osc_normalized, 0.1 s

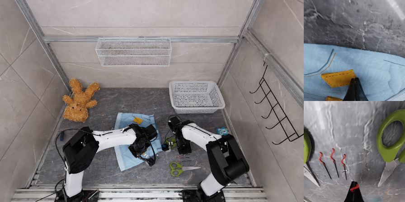R 232 -240 40, 2 -22 -98, 100 7 1, 0. L 229 13 26, 10 3 -99, -63 78 -4, 0. Camera -120 -49 883, 65 -1 -76, -1 -100 1

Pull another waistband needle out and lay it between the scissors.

[-0.001, 0.000, -0.020, 0.006, 0.000, 0.000, 1.00, 0.000, 0.000, 0.000, 0.000, 0.000, 0.000, 1.00]
